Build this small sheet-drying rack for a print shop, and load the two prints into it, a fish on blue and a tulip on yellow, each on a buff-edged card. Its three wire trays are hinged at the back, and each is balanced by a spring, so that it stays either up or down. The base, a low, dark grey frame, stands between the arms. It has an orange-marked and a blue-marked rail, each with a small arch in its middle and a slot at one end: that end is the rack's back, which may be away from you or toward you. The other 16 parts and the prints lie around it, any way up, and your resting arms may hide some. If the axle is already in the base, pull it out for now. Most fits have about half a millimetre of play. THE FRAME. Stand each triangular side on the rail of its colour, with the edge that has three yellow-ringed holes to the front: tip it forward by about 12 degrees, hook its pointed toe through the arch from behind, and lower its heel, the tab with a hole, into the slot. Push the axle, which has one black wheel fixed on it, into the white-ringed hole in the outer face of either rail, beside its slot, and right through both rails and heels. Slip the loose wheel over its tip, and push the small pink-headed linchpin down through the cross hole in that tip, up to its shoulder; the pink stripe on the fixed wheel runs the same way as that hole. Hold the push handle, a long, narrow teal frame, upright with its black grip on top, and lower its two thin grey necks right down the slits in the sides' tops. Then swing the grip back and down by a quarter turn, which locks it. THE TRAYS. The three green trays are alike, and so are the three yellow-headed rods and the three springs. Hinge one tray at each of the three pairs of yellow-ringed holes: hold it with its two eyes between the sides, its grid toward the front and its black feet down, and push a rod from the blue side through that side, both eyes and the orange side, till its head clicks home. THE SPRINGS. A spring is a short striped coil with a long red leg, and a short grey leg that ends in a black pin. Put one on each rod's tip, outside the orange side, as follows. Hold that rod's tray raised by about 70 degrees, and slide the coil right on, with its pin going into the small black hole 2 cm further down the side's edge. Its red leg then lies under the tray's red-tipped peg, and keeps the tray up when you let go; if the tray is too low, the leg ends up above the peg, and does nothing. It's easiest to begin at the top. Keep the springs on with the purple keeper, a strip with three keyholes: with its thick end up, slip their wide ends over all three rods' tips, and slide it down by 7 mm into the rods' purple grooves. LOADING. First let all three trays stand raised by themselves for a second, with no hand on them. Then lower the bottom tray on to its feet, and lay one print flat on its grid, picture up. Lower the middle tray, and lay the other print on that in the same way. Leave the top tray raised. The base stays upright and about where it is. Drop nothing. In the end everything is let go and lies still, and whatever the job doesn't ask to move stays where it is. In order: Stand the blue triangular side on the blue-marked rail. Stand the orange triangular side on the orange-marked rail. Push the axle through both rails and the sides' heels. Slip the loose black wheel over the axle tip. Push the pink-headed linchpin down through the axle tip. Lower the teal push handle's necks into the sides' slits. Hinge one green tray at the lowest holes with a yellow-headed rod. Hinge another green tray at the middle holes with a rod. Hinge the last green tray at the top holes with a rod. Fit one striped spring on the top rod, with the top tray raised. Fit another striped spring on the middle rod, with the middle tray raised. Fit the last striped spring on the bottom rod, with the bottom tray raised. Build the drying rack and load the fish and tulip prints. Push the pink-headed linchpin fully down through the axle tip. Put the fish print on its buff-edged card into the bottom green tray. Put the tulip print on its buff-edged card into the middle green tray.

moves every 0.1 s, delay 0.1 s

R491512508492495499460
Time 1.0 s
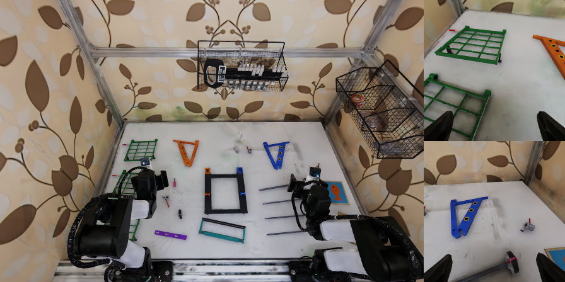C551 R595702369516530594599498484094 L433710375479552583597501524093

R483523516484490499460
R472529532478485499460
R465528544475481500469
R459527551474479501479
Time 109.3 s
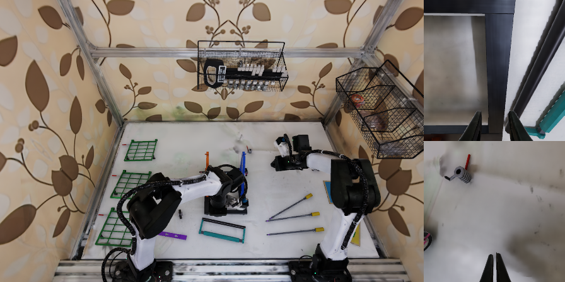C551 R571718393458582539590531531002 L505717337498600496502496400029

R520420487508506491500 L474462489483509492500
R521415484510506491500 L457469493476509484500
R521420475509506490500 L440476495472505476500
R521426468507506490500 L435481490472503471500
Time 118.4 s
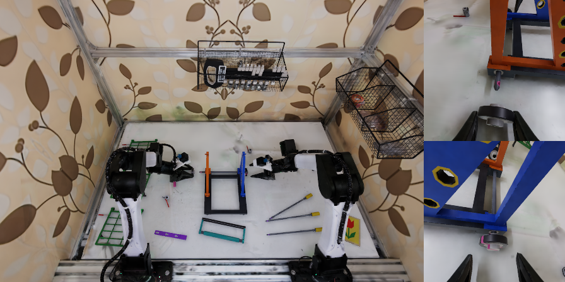C551 R544718384414550511498475597048 L477720384587548511513499401038

hold
hold
hold
R495502507502502501500
R490504513505504502500
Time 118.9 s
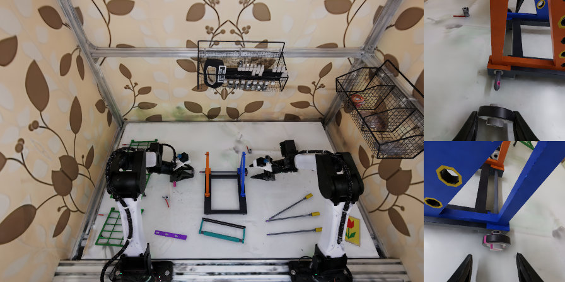C551 R544718384414550511498476597048 L477720384587548511513499401038

R486508509503502502500
R485510504501501501500
R491506504
R496502505
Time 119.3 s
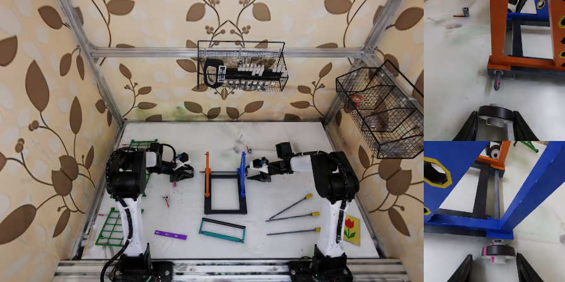C551 R539721384413548511499476597048 L477720384587548511513499401038

R500500506
R500500506
R500500505
R500500505
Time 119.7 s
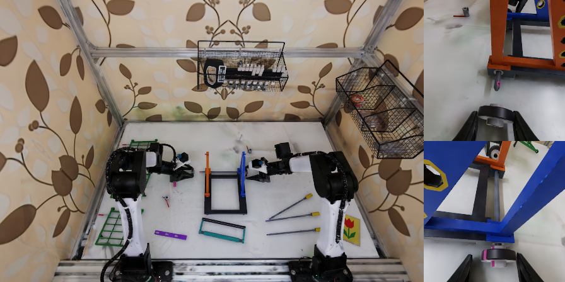C551 R539721384413548511499476597048 L477720384587548511513499401038

R500500504
R500501503
R501501502
R501502501
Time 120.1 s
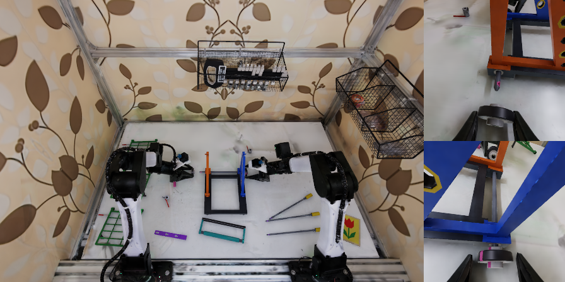C551 R539721385413548512500475597048 L477720384587548511513499401038

R501502501
hold
hold
R500500500500500499495
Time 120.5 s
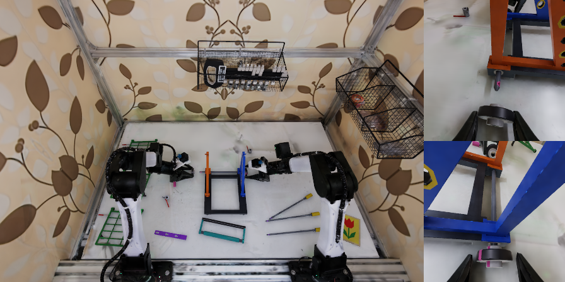C551 R539721385414549513500475597047 L477720384587548511513499401038

R500500500500500499495
R500499500500499500495
R500499500500499500495
R500499500500499500495
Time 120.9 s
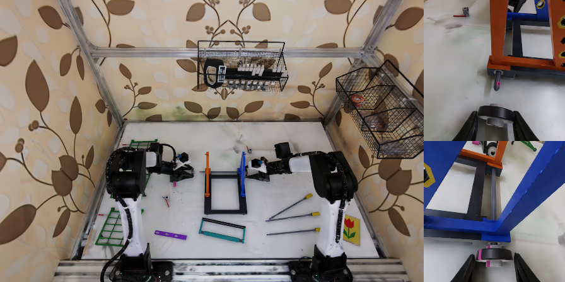C551 R539722385414549513500475597041 L477720384587548511513499401038

R500498500500499500495
R500498501501500500495
R500498501500500500495
R500498500501500500495
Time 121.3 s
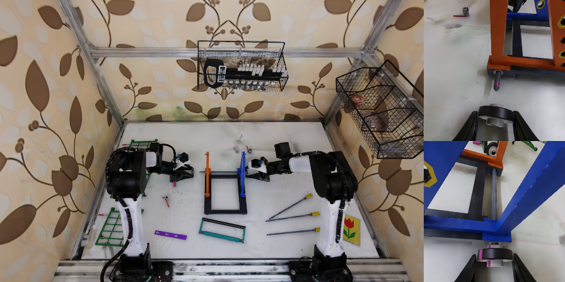C551 R539722385414549512500475597038 L477720384587548511513499401038

R500498501501500500495
R500498501501500500509
R500499500
hold
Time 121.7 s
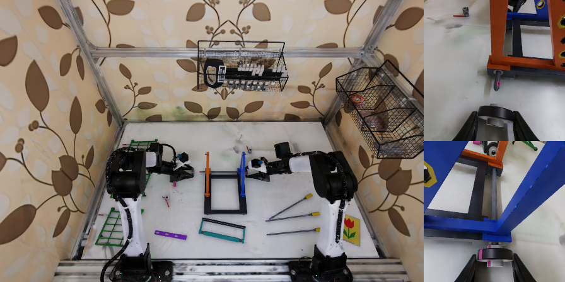C551 R539722385414549512500475597038 L477720384587548511513499401038

hold
R498500497498500500500
R497502494495500500500
R498503489485500500500
R499503485476500500500
R499503484470500501500
R499501484468500502500
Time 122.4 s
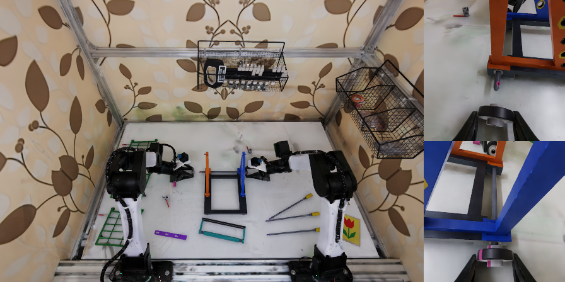C551 R539721385415552507500486599038 L477720384587548511513499401038

R499500484468500503500
R499499485468500503500
R500499487470500504500
R500498490472501504500
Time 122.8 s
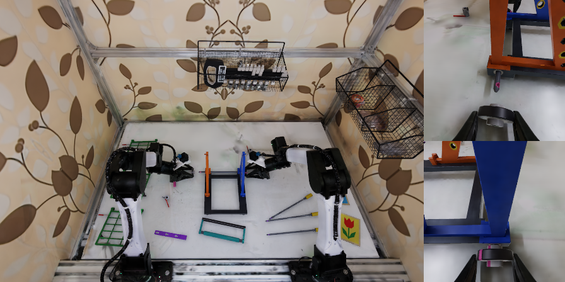C551 R539721385416553494499509600038 L477720384587548511513499401038

R500498495480501504500
R499498501487501504500
R499498501491501504500
R499498501494501504500
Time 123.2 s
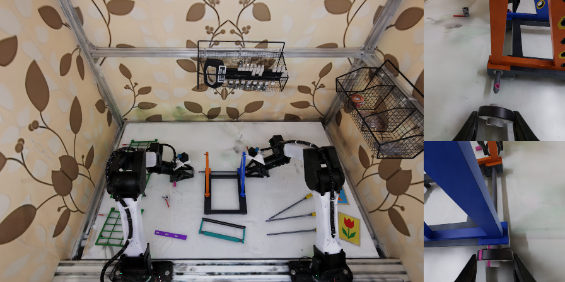C551 R538721384416552487499523597038 L477720384587548511513499401038

R499498500496501504500
R499498501498501504500
R499498501498501504500
R499498501498501504500
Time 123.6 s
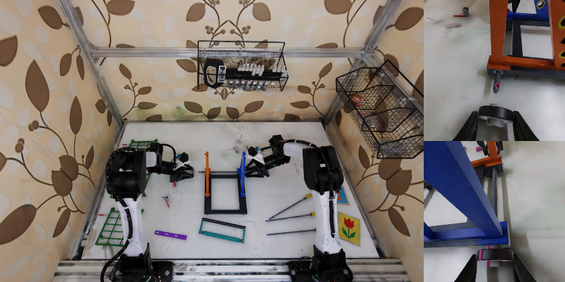C551 R538721384415551486499524597038 L477720384587548511513499401038

R499498501499501503500
R499498501
R499498501
R499498501
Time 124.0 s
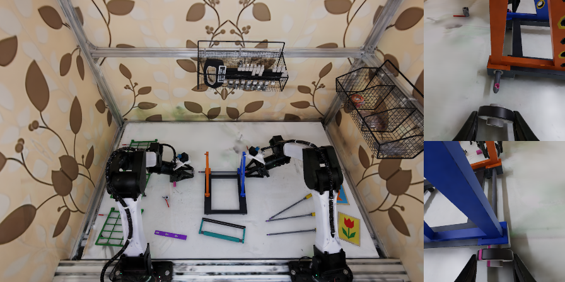C551 R538721384414550486499526597038 L477720384587548511513499401038

hold
hold
hold
R500499501500500500516
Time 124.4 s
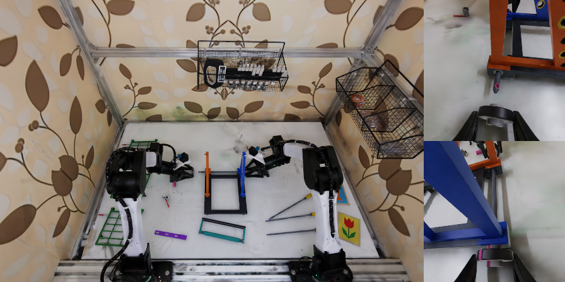C551 R538721384414550486500526596038 L477720384587548511513499401038

R500500501500500500516
R501502500500500499509
R502505498
R503505498499500497500
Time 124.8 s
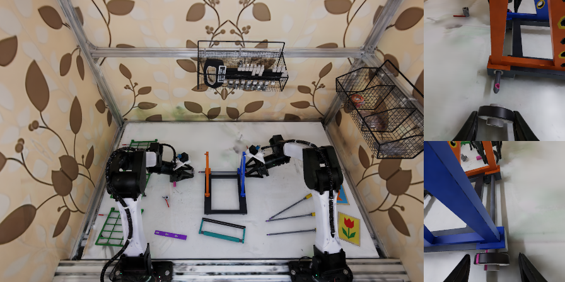C551 R537720386413547487499525597053 L477720384587548511513499401038

R503506497498500496500
R503506496498500496500
R503506496498499496500
R503506496498499496500
R503506497499499496500
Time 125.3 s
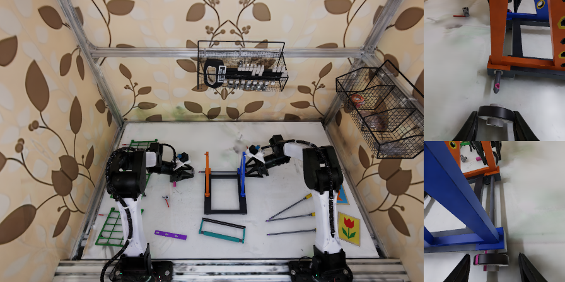C551 R537720385413547487499526597053 L477720384587548511513499401038

R503506498499499496500
R502506499500500497500
R502504499
R501502500
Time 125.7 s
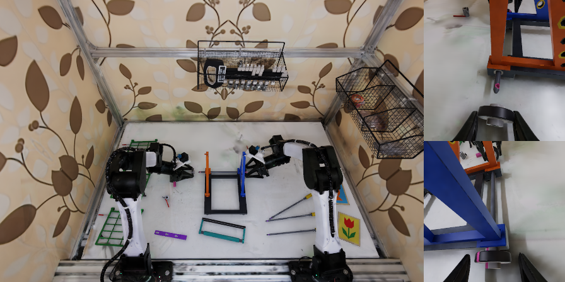C551 R538721385414549486500527596053 L477720384587548511513499401038

hold
hold
hold
hold
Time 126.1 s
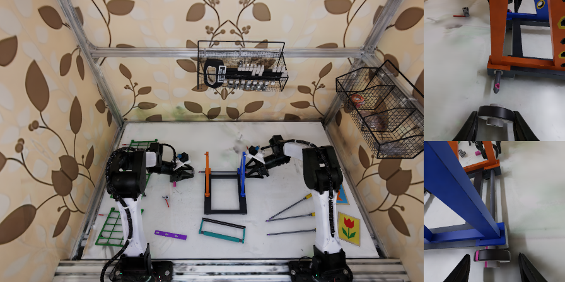C551 R538721385414550486500526597053 L477720384587548511513499401038

hold
R499499505509499501500
R498497512518499502500
R497494514526499501500
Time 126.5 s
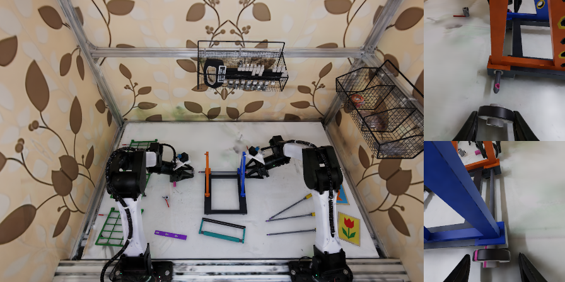C551 R538722385413549488499522598053 L477720384587548511513499401038

R498492516532500499500
R499490515534501498500
R499487516534501498500
R498485514532501499500
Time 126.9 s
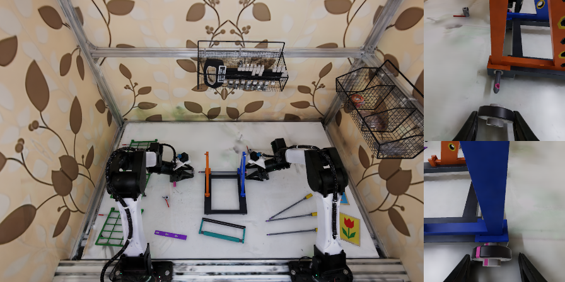C551 R539724385413550500500499600053 L477720384587548511513499401038

R497484512531500499500
R498488505523500498500
R498493499515500498500
R498495500509500498500
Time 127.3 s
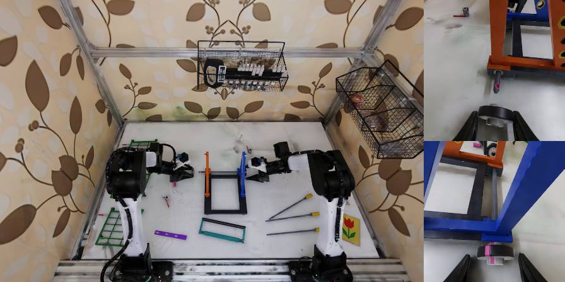C551 R539722384413548510500480598053 L477720384587548511513499401038

R498495502506500498500
R498496503505500498500
R498496503504500498500
R498496503504500498500
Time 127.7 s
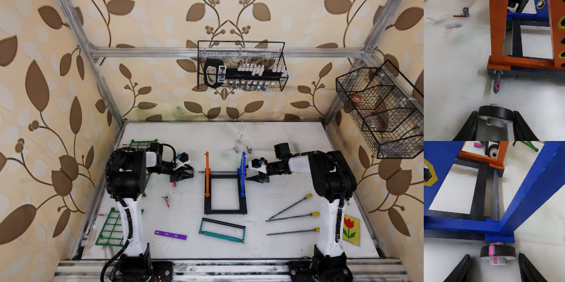C551 R539722384413548510500478598053 L477720384587548511513499401038

R498496503504500498500
R498496502504500498500
R499496502503500498500
R500496502
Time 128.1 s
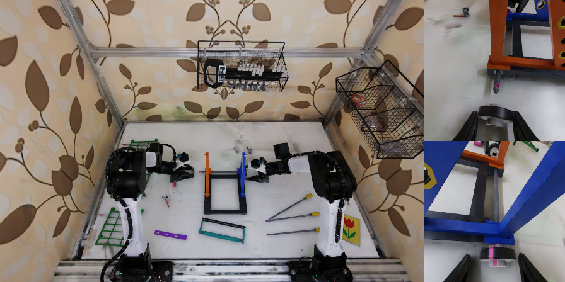C551 R538722384414549512499476597053 L477720384587548511513499401038

R500497502
R500497501
R500497501
R500497501
R500497501
R500497501
R500497501
R500497501
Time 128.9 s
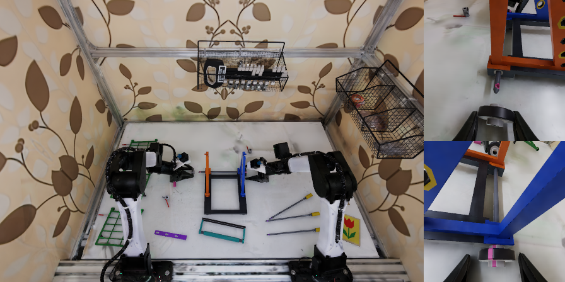C551 R538722385414550512499475597053 L477720384587548511513499401038

R500497501
R500497501
R500497502
R500497502
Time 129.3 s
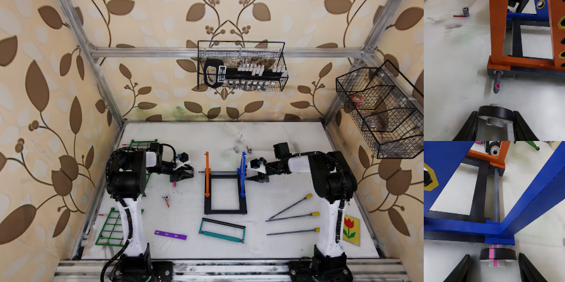C551 R538722384414550512499475597053 L477720384587548511513499401038

R500498502
hold
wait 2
R499499499500500501495
R499499499500500501495
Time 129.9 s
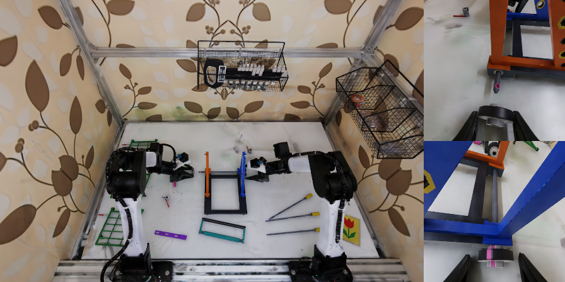C551 R538722385414550512499475597051 L477720384587548511513499401038

R499499500500500501495
R499499500500500501495
R500499500500500501495
R499499499500500501495
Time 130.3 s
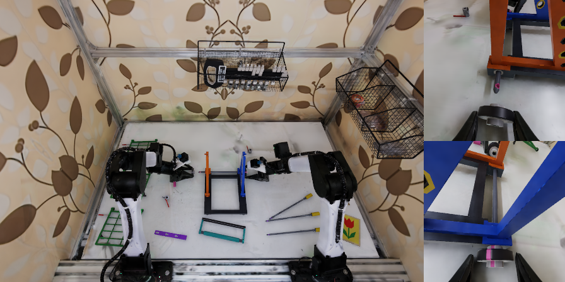C551 R538721385414550512499474597044 L477720384587548511513499401038

R500500499500500501495
R500500499499500501495
R500501498499500500495
R500501499500500500495
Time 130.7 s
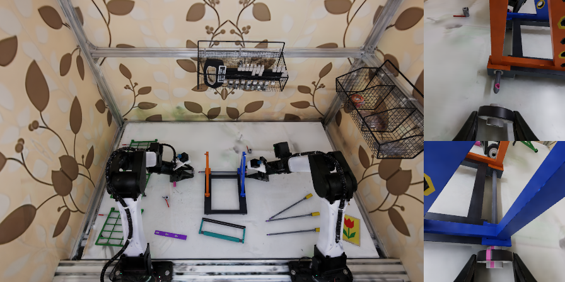C551 R538721385414549512499474597038 L477720384587548511513499401038

R500501499500500500495
R500501499500500500495
R500501499500500500509
hold
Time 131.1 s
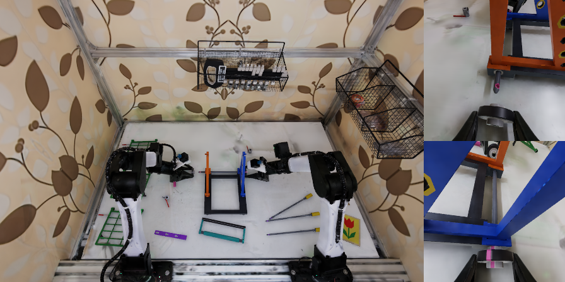C551 R538721385414549512499474597038 L477720384587548511513499401038

hold
hold
R500503492491500500500
R500505485482500500500
R501504483473500500500
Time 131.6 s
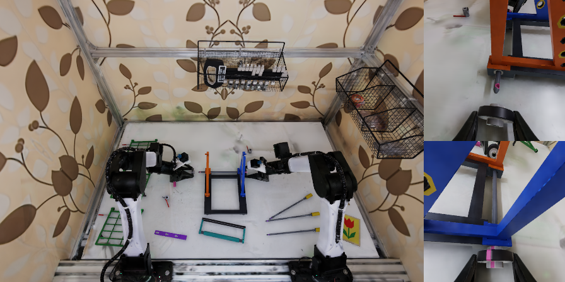C551 R538721385414549512500476597038 L477720384587548511513499401038

R503504481466500500500
R502503484465499501500
R499502484465499503500
R499501486467499504500
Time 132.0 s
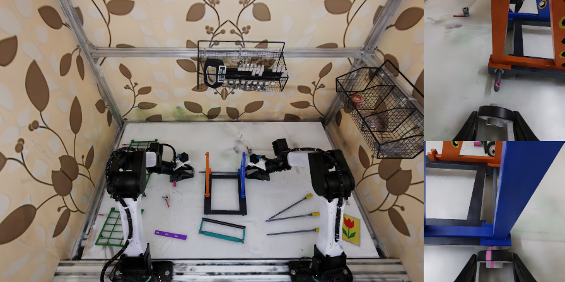C551 R539721383416554498500504600038 L477720384587548511513499401038

R498500489469499505500
R498500496477499505500
R497500503485499505500
R497500503491499504500
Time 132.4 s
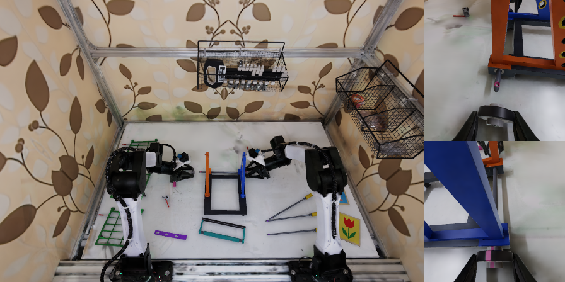C551 R539721383416552488500522597038 L477720384587548511513499401038

R498500503495500504500
R498500502498500504500
R498500502498500504500
R498500502498500504500
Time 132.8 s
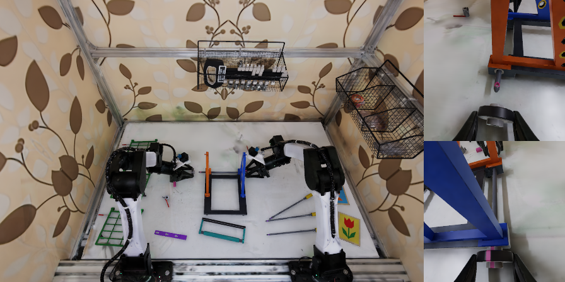C551 R539721384415552487500525597038 L477720384587548511513499401038

R498500502498500504500
R498500502499500504500
R498500502
R499500502
hold
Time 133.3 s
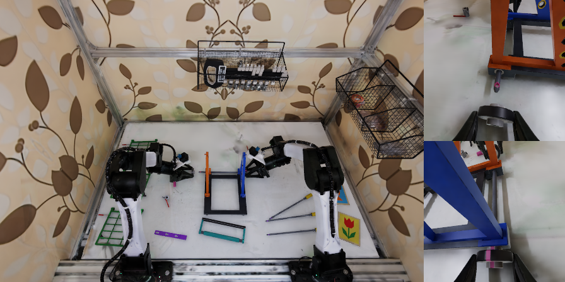C551 R538721384414549486500527596038 L477720384587548511513499401038

hold
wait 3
L502500503501500499490
L504500505502500498490
L506501505
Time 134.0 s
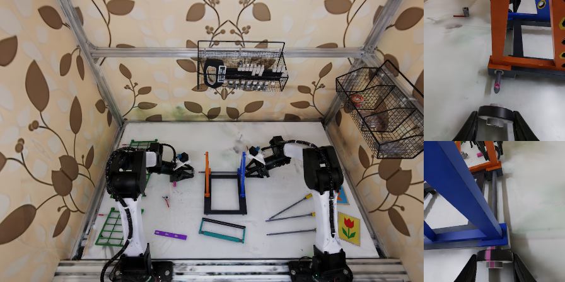C551 R538721384414548486500527596038 L477720384587548511513499401038

L509502504
L510503500
L509504497499501498490
L506504496
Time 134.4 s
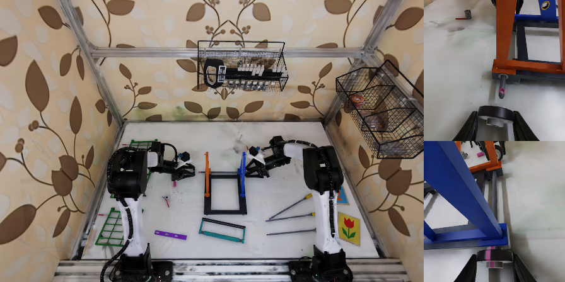C551 R538721384414548486500527596038 L479720385587547512513502401038

L503505495
L503504495
L503504495
L503504495
L503504495
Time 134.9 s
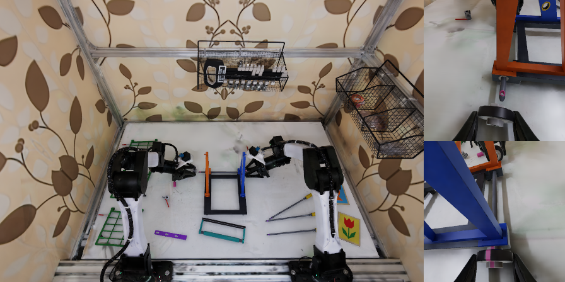C551 R538721384414548486500527596038 L480720385587547512513501401038

L502504495
L502503497
hold
hold
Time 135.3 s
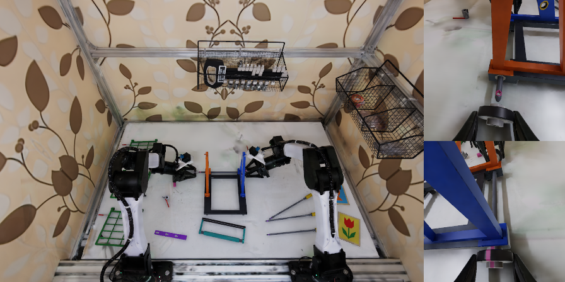C551 R538721384413548486499526596038 L480721384588546511513500401037

hold
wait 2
L501500500
L502499500
L503499500
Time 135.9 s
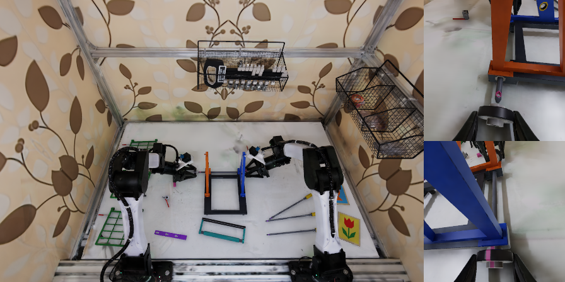C551 R538721384413548486499526596038 L481721384588546511513499401037

L503499500
L503499501
L503498501
L503498502501499500490
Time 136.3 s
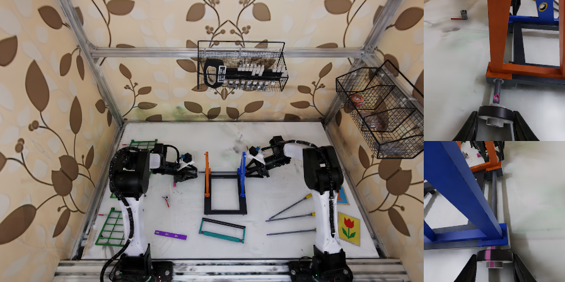C551 R538721384413548486499526596038 L482721384588546511513499401037

L503498501
L503498501
L504498501
L505498501
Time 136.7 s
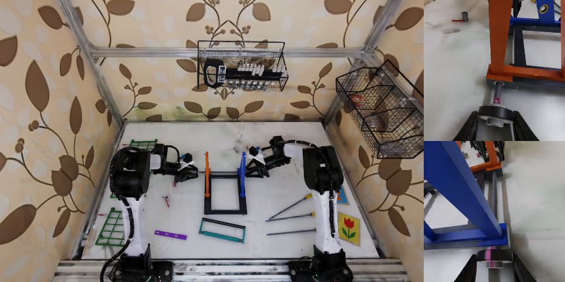C551 R538721384413548486499526596038 L483721384589545511513499401037

L505498501
L504498500
L503499500
hold
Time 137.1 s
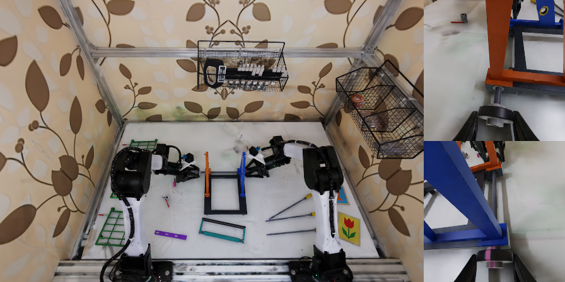C551 R538721384413548486499526596038 L484721384589544511513499401037

hold
L500499500500499503490
L500499500500499503490
L499499500500499503490
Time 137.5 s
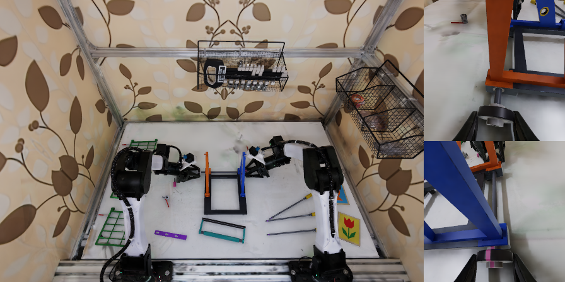C551 R538721384413548486499526596038 L485721384589544511513499401037

L499499500501500503490
hold
hold
hold
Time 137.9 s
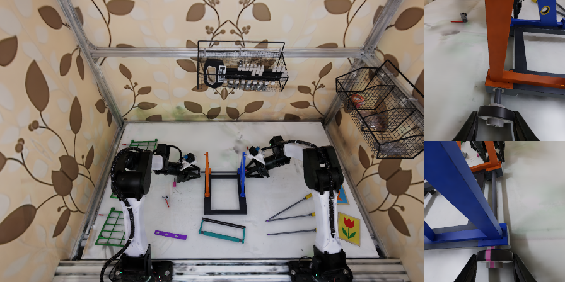C551 R538721384413548486499526596038 L485721384588546512513499401037

hold
hold
hold
L501498501500499500509
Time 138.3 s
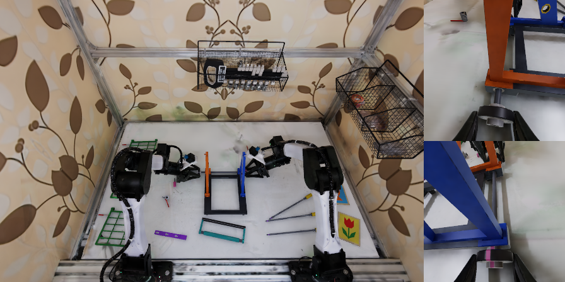C551 R538721384413548486499526596038 L485721384588546512513500401037

L503498502
L506498501
L508499501
L509499501
